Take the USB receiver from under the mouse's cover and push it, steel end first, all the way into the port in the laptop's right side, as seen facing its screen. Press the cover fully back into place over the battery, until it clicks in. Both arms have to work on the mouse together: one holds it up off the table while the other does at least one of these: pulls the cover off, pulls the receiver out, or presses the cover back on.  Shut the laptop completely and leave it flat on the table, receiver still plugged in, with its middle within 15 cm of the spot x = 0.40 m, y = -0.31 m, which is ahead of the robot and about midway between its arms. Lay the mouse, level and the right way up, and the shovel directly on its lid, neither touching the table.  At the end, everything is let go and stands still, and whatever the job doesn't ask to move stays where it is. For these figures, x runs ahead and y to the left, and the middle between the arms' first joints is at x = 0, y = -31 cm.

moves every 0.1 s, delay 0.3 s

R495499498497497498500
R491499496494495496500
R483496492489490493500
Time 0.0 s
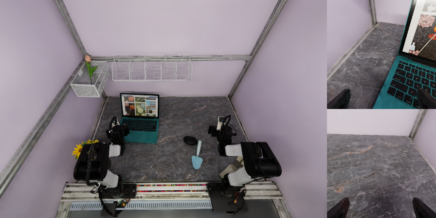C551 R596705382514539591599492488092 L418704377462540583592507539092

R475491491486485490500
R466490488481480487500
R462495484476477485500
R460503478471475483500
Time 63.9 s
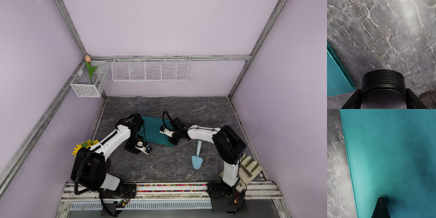C551 R509720361457589517537500593001 L456704336498600498456497410058

R535476492500529499519
R542493486497535498515
R545499486497541498520
R544496487499544500513
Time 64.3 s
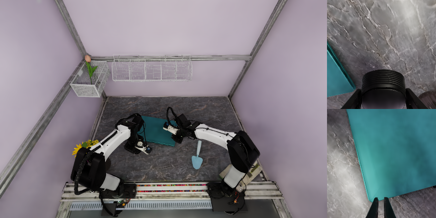C551 R516706358458588523547499588014 L456704336498600498456497410058

R542493489501545501515
R543493491501546501509
R544496491501547500509
R546500489501548500500
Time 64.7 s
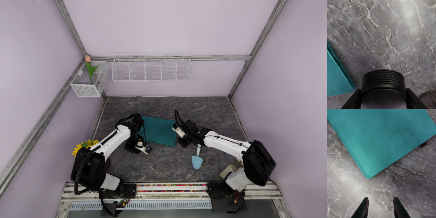C551 R529705352470589534575500567039 L456704336498600498456497410058

R548503487501548499500
R550504487501548499500
R547503488502545499500
R544503489502541499500
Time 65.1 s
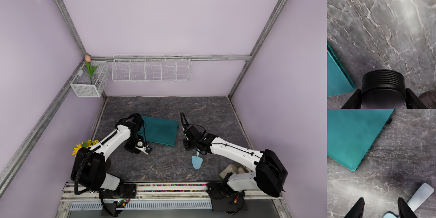C551 R540704347485589544595501531049 L456704336498600498456497410058

R537502491503534498500
R531501493503528497500
R522499496502519497500
R516498498502512497500
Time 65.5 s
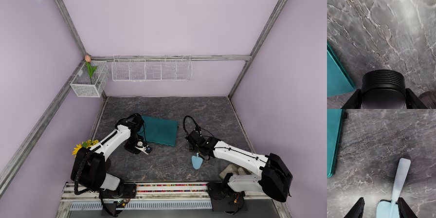C551 R551705342503589546600501491050 L456704336498600498456497410058

R512498500502507497500
R510498501502505497500
R509498502502503497500
R509498502502503496500
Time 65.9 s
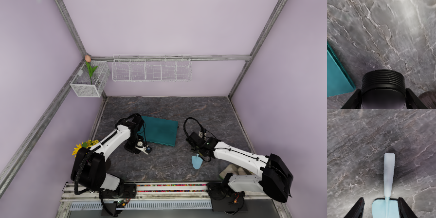C551 R556706340510589545597502475050 L456704336498600498456497410058

R508498501502502497500
R505499501501502497500
R503499501
hold
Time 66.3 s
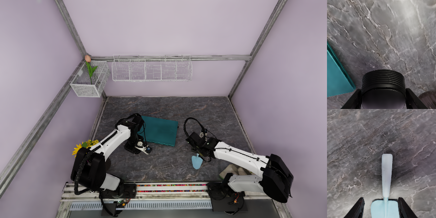C551 R557705340512588546596501472050 L456704336498600498456497410058

hold
hold
R498500501
R498500501
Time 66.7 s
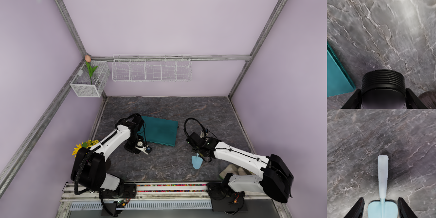C551 R558705340515587547596499471050 L456704336498600498456497410058

R498500501
R498500501
R498499501
R498498501
R498498501
R498499501
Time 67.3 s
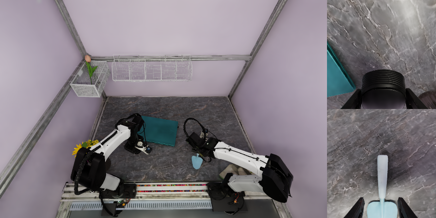C551 R558705340516587546596498471050 L456704336498600498456497410058

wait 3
R502512503 L504501509
R504524506 L508503519
R505538507499500501500 L516505538
R506548506 L523508554
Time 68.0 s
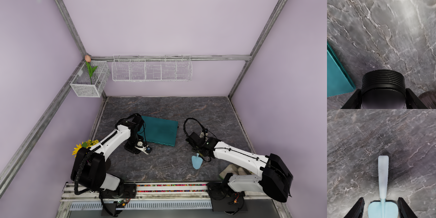C551 R558705340515587546596499471050 L456704336498600498456497410058

R501545504 L528509566
R495539504501497503500 L530510569
R493524503502497504500 L529510565
R493513503501498504500 L528511559
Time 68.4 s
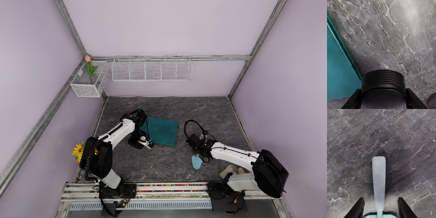C551 R561716341518588545595496468050 L460706347498600496456496410058

R495506501501498503500 L519518537
R497505499499497502500 L512525519
R499505497499498501500 L505527502497499502490
R500506496498497501500 L504525500
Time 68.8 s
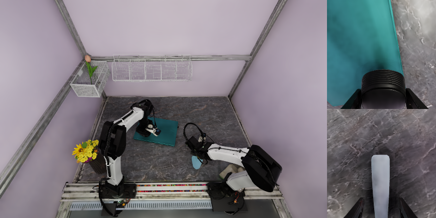C551 R560722343517587546595498468050 L469709369499600500456500410058

R501506496498498500460 L503519500
R501505496498498500460 L502516499
R500502498499499500469 L501513498
R500501499499500500483 L501512497
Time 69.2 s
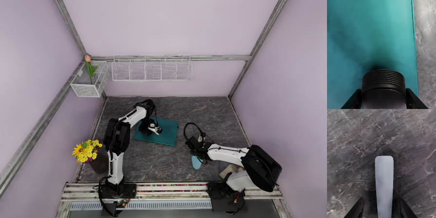C551 R559723343515587547595500470040 L470714372499600500456499410058

R500501499499500500483 L500512496
R500501499499500500483 L500511496
L500510497
L500507498
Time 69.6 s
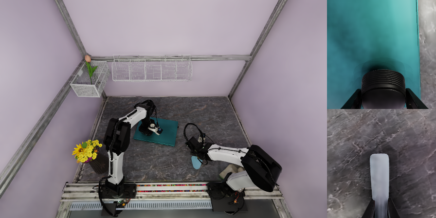C551 R559723342515587546596499471018 L471715373499600500457500410058

R500492499 L500502499
R500484499 L499502500
R500470499 L499492500500501500524
R500456502 L499482500500501500524
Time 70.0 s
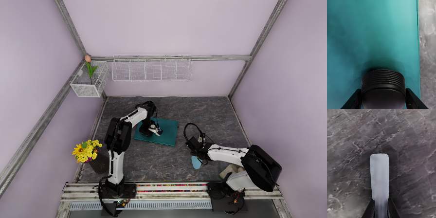C551 R559723342515587546596499471018 L471717372498600498457498410058

R499453504503501501490 L496466493500501500522
R501458502 L493452487
R505474498 L485450471
R506484498 L478450458503501499500
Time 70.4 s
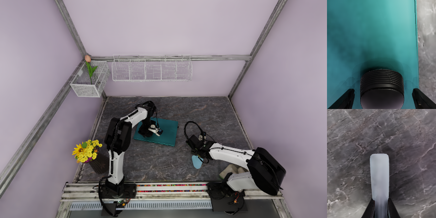C551 R559717342514588545596500471018 L471717371497600497457496410081

R504489500 L472457449
R501489502 L470466447
R500488504503501500490 L475475457
R499488505503501501490 L478480466
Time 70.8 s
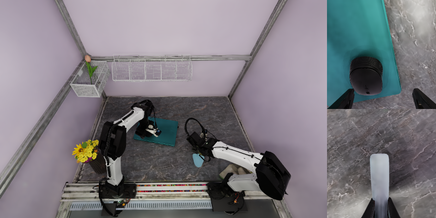C551 R559711341515589544596499471018 L467706363498600498457497410081

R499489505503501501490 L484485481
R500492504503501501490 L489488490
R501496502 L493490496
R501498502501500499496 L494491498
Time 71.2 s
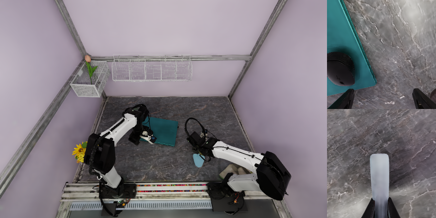C551 R559710341515589544596499471018 L461700349497600497457497410081

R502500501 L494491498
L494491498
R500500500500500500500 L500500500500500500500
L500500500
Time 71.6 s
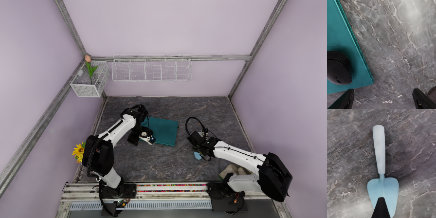C551 R559708342514588545596500471000 L460700348497600497456496410081

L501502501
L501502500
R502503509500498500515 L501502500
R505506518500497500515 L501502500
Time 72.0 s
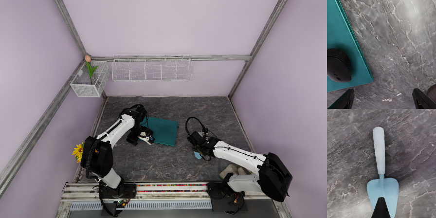C551 R559708342514588546596500471000 L459698348498600498456497410081

R506510530500495500533 L501502501
R504514536499492500522 L501502500
R499519535499490501525 L501502500
R495520534500489502514 L501502501
R490523524501490503508 L501502500
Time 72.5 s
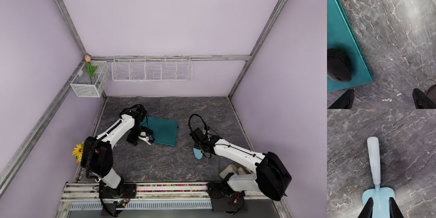C551 R564709348517587545595498469030 L459698348498600498456497410081

R488527515501491504500 L501502500
R488529507501493504500 L501502501
R492533501500495503500
R494525499499496503500
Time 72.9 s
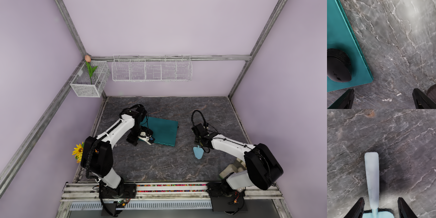C551 R566715356516588545596496474050 L459698348498600498456497410081

R494516500500497503500
R493508501500497504500
R495508499499497503500
R496509496498497502500
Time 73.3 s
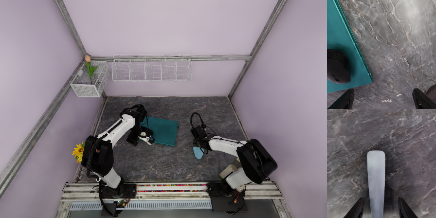C551 R565722357515587546597496477050 L459699348497600497456496410081

R496510496498498502500
R497509496498498502460
R498507497498499501460
R498503498499499501469
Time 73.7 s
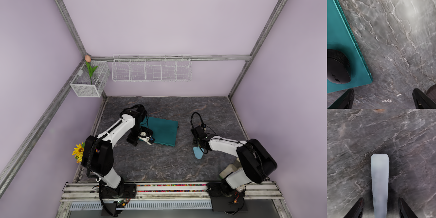C551 R564722358513587548597498477050 L459699348497600497456496410081

R499502499499499500483
R500502498499500500483
R500502498499500500483
R500502498
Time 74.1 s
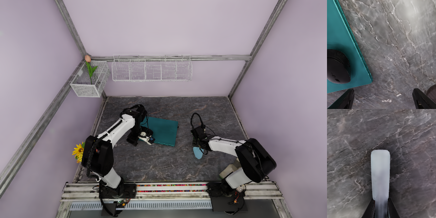C551 R563723358511588547598499479018 L459699348497600497456496410081

R500502498
R500502498
R500502498
R500493498
R500484498
R501471498
R501458499
R499450505
R499451507504501501490
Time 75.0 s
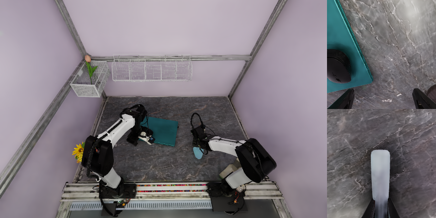C551 R563723357511588545598498479018 L460699348497600497456496410081

R501466503
R503479500
R503484500
R501484504503501500490
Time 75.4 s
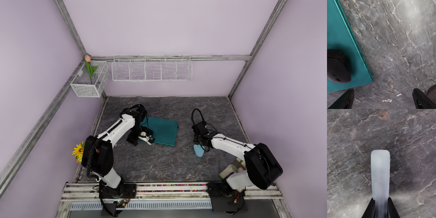C551 R562713357510589545598500479018 L460699348497600497456496410081

R500483506504501500490
R499482507505501501490
R499483507505501501490
R500488506504501500490
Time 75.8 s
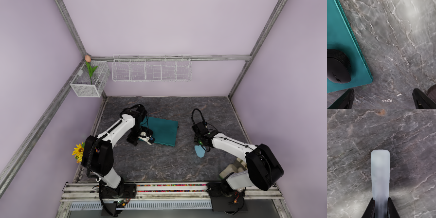C551 R563713356511590543598497480018 L460699348497600497456496410081

R501494503
R503499501
R503501500
R502501501
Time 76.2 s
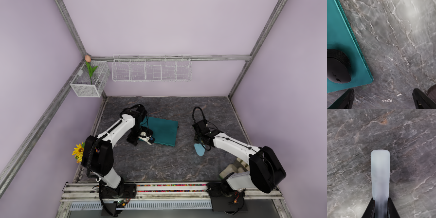C551 R562709357509588546598500479018 L460699348497600497456496410081

hold
hold
hold
hold
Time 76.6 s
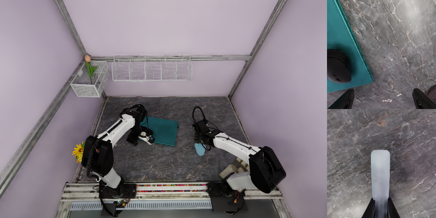C551 R563708357511588546598499479018 L460699348497600497456496410081

R489500504500496500490
R478498509500493500490
R458495517500487500490
R442494522500481500490
R430494526499476500490
R426495526498474500490
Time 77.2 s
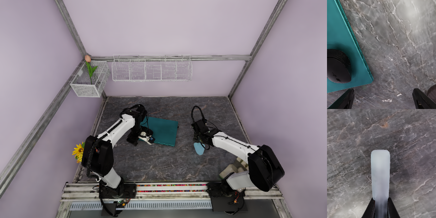C551 R560708359510588547598499481018 L460699348497600497456496410081

R423498525498472501490
R422501523497471500490
R422506521497470500490
R421509521496469499490
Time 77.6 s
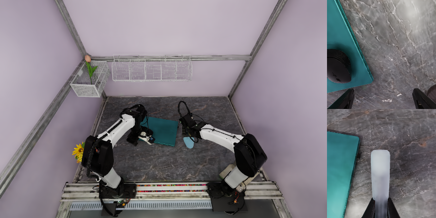C551 R539704370501587550600499501018 L460699348497600497456496410081

R422512519496469499490
R423514518496469499490
R437523511496473499490
R451532504496477498490
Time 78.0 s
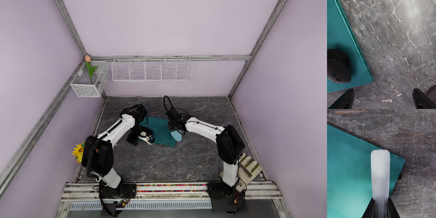C551 R515704381488586549597499526018 L460699348497600497456496410081

R473540496495484498490
R485543493495489499490
R490536493497492500490
R491531495498494502490
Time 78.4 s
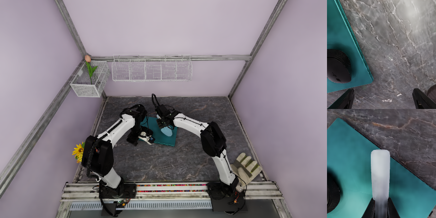C551 R497709388478587545589498546018 L460699348497600497456496410081

R492524495498494502490
R492519495498495502490
R493516494498495501490
R493515494498495501490
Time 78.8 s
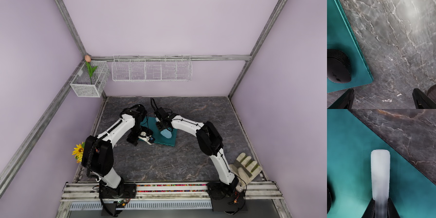C551 R495716387478588543587498549018 L460699348497600497456496410081

R494515494497495501490
R495516493497495500490
R496503493497496500528
R497488495498497500528
